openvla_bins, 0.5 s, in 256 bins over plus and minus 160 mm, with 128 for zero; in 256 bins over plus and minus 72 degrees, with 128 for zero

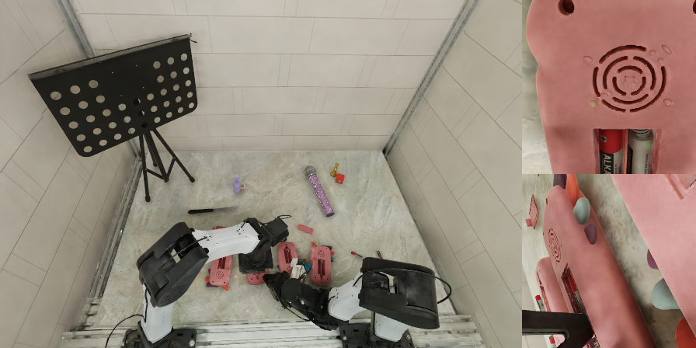R 19 334 851, -64 -12 76, 37 82 44, 0. L -20 311 868, -3 64 77, 99 -7 10, 0. Camera 902, 3 -63 -78

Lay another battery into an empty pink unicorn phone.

127 126 126 129 127 129 0 132 97 99 132 130 122 0
